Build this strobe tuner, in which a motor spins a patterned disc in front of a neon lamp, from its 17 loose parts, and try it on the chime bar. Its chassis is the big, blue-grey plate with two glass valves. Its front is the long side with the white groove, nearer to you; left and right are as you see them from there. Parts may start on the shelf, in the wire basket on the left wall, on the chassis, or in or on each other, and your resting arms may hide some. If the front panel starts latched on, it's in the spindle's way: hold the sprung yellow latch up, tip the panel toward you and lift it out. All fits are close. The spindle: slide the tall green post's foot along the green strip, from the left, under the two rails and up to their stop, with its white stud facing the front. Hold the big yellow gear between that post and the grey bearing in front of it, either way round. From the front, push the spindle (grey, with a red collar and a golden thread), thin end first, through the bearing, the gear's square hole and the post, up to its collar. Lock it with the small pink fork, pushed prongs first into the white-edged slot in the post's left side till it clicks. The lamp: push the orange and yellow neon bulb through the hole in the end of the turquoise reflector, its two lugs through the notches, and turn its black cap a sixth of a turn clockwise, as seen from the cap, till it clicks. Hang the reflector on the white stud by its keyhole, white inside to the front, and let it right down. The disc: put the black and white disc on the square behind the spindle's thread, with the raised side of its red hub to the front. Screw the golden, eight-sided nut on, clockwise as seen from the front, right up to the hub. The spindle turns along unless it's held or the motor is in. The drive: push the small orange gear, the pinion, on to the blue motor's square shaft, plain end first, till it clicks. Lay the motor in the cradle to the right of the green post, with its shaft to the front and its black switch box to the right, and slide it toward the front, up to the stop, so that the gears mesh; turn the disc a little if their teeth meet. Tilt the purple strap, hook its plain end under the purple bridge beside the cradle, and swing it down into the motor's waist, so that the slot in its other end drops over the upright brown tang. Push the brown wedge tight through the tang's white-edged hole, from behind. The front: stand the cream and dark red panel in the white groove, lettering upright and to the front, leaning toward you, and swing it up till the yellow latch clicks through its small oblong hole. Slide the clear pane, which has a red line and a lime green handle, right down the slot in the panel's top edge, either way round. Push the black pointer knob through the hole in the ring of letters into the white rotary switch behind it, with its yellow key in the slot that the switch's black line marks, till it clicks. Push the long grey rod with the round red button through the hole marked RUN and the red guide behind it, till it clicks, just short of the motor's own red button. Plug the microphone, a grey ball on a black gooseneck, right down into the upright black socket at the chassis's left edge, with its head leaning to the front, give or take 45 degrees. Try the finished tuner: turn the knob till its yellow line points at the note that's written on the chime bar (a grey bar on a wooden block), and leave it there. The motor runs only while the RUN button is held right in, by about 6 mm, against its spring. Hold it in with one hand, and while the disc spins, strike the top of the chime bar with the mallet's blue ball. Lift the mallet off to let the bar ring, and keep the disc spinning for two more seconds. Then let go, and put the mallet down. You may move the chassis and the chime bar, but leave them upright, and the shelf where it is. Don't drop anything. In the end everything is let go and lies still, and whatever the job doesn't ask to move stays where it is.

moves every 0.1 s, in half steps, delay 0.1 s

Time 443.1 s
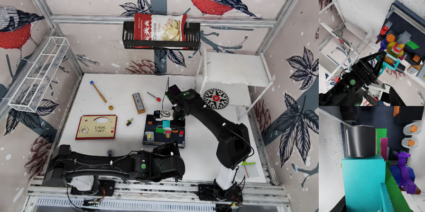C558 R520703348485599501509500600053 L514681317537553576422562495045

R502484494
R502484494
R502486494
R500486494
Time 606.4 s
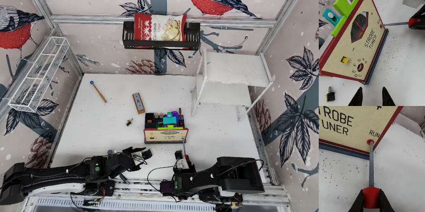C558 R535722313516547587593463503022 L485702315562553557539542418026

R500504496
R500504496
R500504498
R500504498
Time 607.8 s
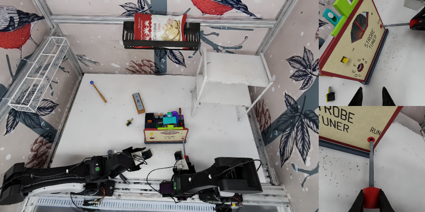C558 R534723313517548586592462503022 L485702315562553557539542418026

R498496506
R500496506
R500498506
R498498504
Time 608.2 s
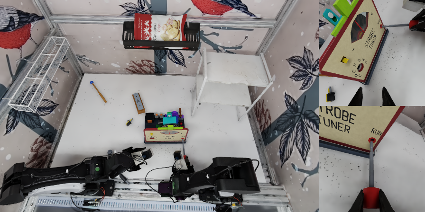C558 R534723313518548586592462502022 L485702315562553557539542418026

R498498504
hold
hold
hold
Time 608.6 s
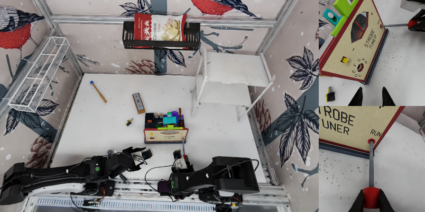C558 R534722313519548586593462501022 L485702315562553557539542418026

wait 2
R498500502500498500490
R496500504
R495500510
R491500515500496502490
R489500523500494502490
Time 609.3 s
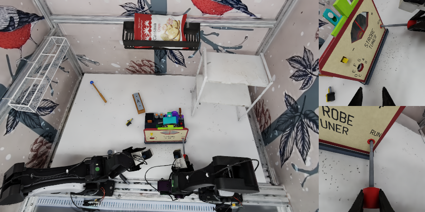C558 R533722315520548586592461500022 L485702315562553557539542418026

R489500527500494504490
R488502533500494504490
R486502537502496506490
R484502529502496506490
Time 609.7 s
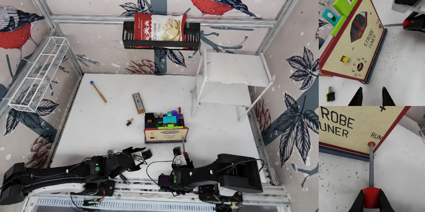C558 R534722318520548585591459502021 L485702315562553557539542418026

R481500527502496508490
R481500525503496510490
R479500527503496512490
R477500523503496514490
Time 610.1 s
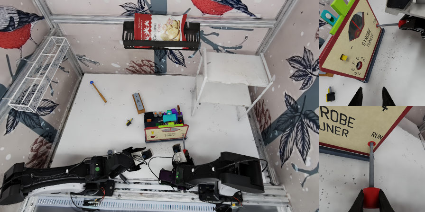C558 R535723321520548585590457503021 L485702315562553557539542418026

R481498521503500514490
R487498519503502516490
R487498515503502516490
R487498513503502518490
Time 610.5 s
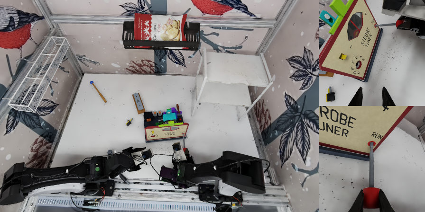C558 R535723323521548585590456503021 L485702315562553557539542418026

R485500511503502516490
R485500511503502516490
R485500511503504518490
R485500511503504516490
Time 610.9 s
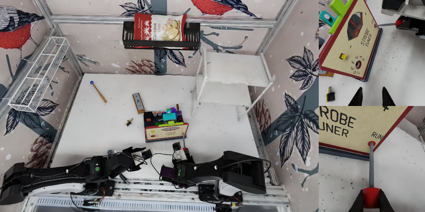C558 R535723323521548585590456503022 L485702315562553557539542418026

R485500511503504518490
R485498511503502518490
R485500511503502518490
R484500509503502518490
R484500509505504518490
R484500509505504516490
R484498509503504518490
R484498509503504518490
R490500505503504512490
R498500498502502508490
R500500494500502506490
R501500488500500504490
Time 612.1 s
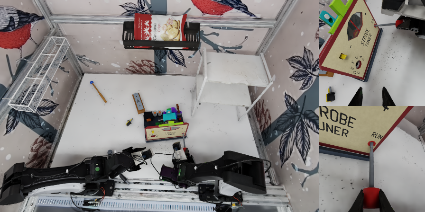C558 R535723323521548585590456503022 L485702315562553557539542418026

R501500484500496508490
R501500482501492510490
R505500478501490512490
R507500476501488514490
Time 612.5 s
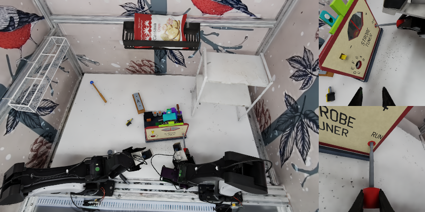C558 R536722322519548585590457504022 L485702315562553557539542418026

R507500480501490512490
R509500483501492510490
R509500487500494508490
R507500490502494506490
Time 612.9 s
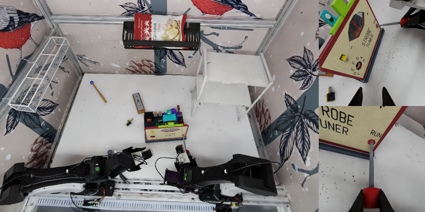C558 R537722319513550586592462509022 L485702315562553557539542418026

R504500494502496506490
R502500496
hold
hold
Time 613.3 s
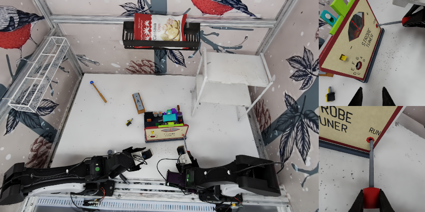C558 R537723319511550586592462510022 L485702315562553557539542418026

hold
hold
R494498500
R494498500
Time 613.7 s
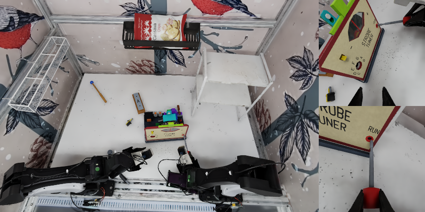C558 R538723318510550586592463510022 L485702315562553557539542418026

R496498500
R496498500
hold
hold
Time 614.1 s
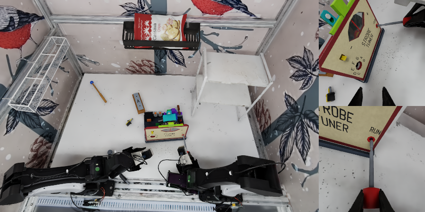C558 R537723318509550586593464511022 L485702315562553557539542418026

hold
R498498504500504498490
R494498506498508496490
R494498506498508496490
R494498504500506498490
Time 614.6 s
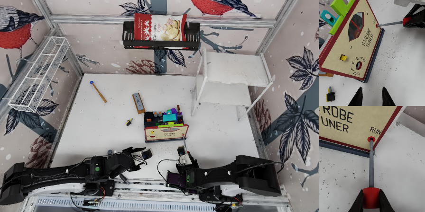C558 R536723318511550586593464509022 L485702315562553557539542418026

hold
R504500502
R504500504
R502498504498504496490
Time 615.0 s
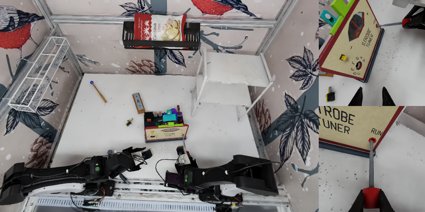C558 R536723318511550586593465508022 L485702315562553557539542418026

hold
hold
hold
hold
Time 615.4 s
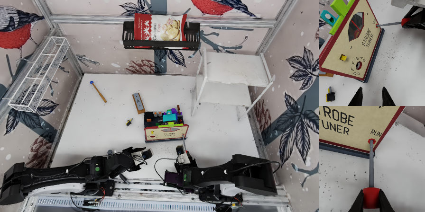C558 R536722319513550586593463507022 L485702315562553557539542418026

hold
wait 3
R498502498
R498502496
R498502496
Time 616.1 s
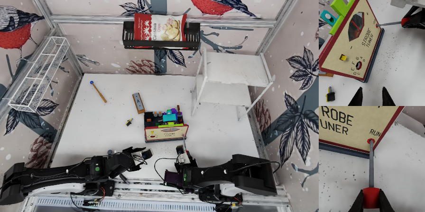C558 R536722319513550586593463507022 L485702315562553557539542418026

R498502496
hold
hold
hold
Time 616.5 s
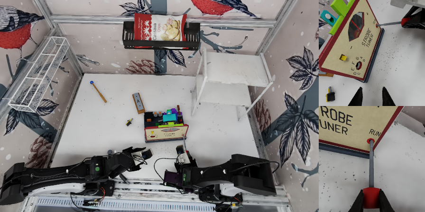C558 R536722319514550585593463506022 L485702315562553557539542418026

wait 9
R498500502500498500490
R496500506
R494500508
R497500512
R495500516
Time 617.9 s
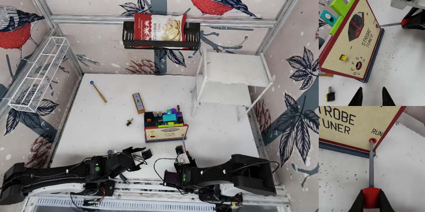C558 R536723319513550585592463508022 L485702315562553557539542418026

R491500525500496502490
R490500531
R488500531
R486500535500498506490
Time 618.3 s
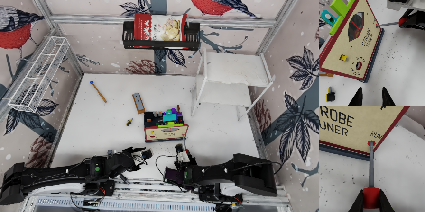C558 R536722322514550586591460509022 L485702315562553557539542418026

R484500535500498506490
R484500529500498508490
R481498527501498510490
R479498525501498512490
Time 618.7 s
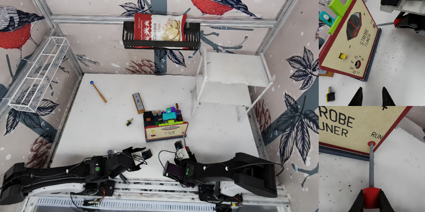C558 R537722325515550586590458509021 L485702315562553557539542418026

R479498527501498514490
R479498523501500514490
R483500521501502516490
R489500521501504516490
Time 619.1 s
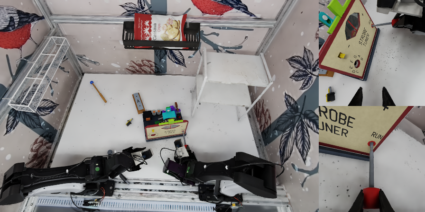C558 R537722327515549586590457509021 L485702315562553557539542418026

R487500519501504516490
R487500517501502516490
R487500515501502516490
R489500515501502516490
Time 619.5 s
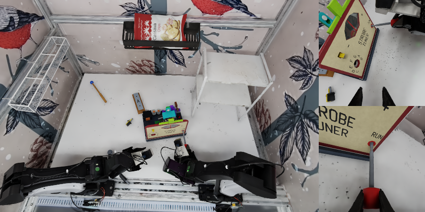C558 R537723327516549586590456509021 L485702315562553557539542418026

R487500513501504516490
R487500513501504516490
R487500513501504516490
R489500513501504516490
R489500513501504516490
R487500513501502516490
R487500513501504516490
R487500513501502516490
R487500513501504516490
R492500506501504512490
R498500502500504508490
R502500496500502504490
R504500492500502502490
R505500488500500504490
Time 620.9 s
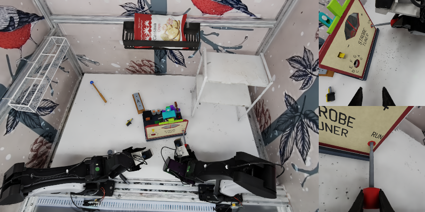C558 R537723327516549586590456509022 L485702315562553557539542418026

R501500486500498506490
R505498482500494508490
R509498479499492510490
R509498483498494508490
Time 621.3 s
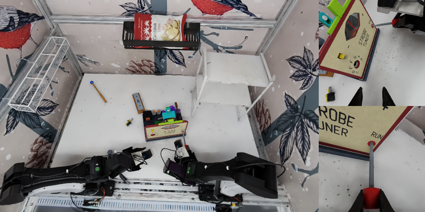C558 R537722325512550586590459511022 L485702315562553557539542418026

R511500485500494506490
R515500485500494506490
R515500485502494504490
R515498489502496504490
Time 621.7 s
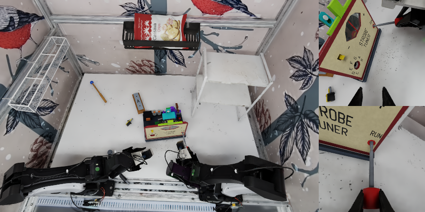C558 R537722324507551586592464514022 L485702315562553557539542418026

R516498493
R514498493
R514500495
R514500497
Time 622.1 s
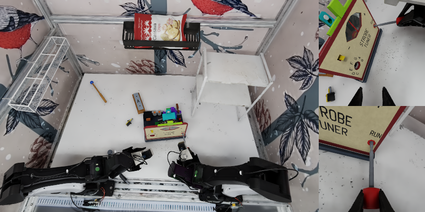C558 R537722323506552586593465515022 L485702315562553557539542418026

R514500497
R514500497
R514500497
R512500499
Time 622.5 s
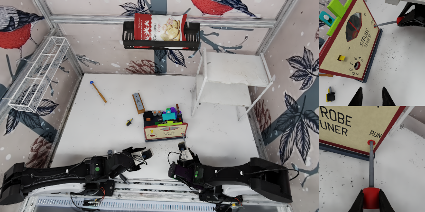C558 R537722323505551586593466515022 L485702315562553557539542418026

R512500499
R512500499
R512500499
R512500499
R512500499
R512500499
R512500499
R512500497502504498490
R512502495502508500490
R506504494502510500490
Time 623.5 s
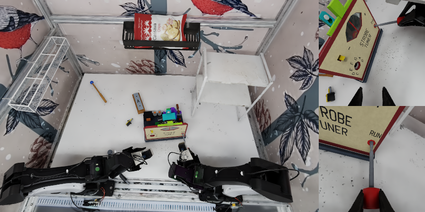C558 R537722322504551586593467515022 L485702315562553557539542418026

R502506494502512498490
R504504496500510496490
R502506494500508498490
R497506490498508498490
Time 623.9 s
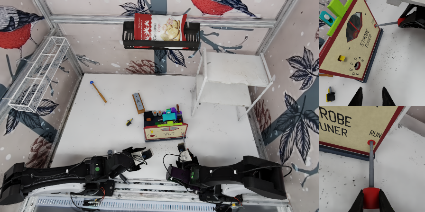C558 R536722322507550586594468511022 L485702315562553557539542418026

R498506492498506496490
R494506494496504496490
R486500499
R486500501
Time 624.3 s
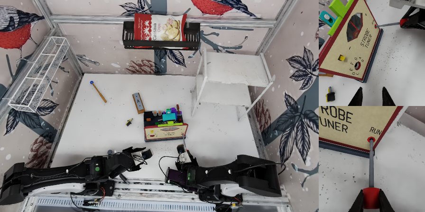C558 R536723320511550586593464510022 L485702315562553557539542418026

R486500503
R490500503
R488500503
R488500503
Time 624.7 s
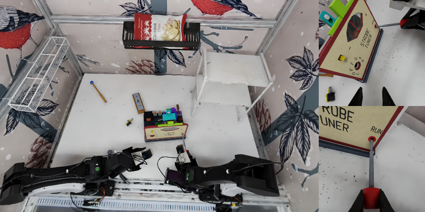C558 R536723320511551586593464509022 L485702315562553557539542418026

R488500503
R490500503
R492500502
R494500502
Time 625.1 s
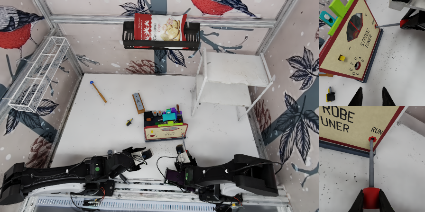C558 R536723320511551585593464509022 L485702315562553557539542418026

R494500502
R492500502
R492500500
R492500500
R492500500
R492500500
R492500500
R492500500
R496498500
R502496500498502504490
R500496500
R500496500
R502496500
R502496500
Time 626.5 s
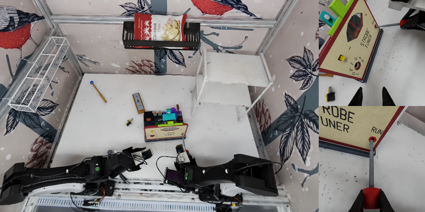C558 R536723320512551585593464509022 L485702315563553557539542418026

R502496500
hold
hold
hold
